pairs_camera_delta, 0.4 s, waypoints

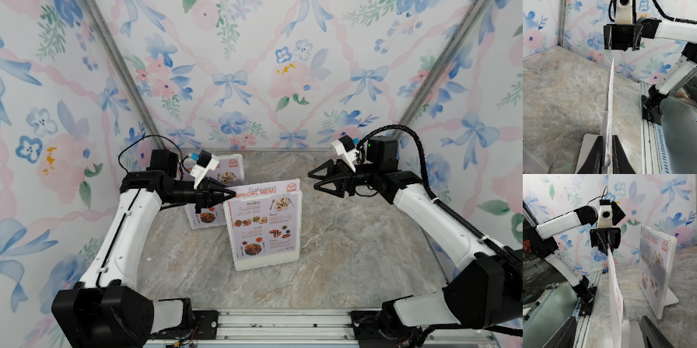R 149 16 582, -99 11 -3, -8 -48 87, 59. L -84 52 579, 96 5 27, 21 48 -85, 9. Camera 797, 0 -63 -78

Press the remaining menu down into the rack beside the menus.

R: position x=+0 y=+0 z=+0 grip=+1 | L: position x=+3 y=+1 z=-4 rotation rx=-0.1 ry=+1.3 rz=+0.8 grip=+21
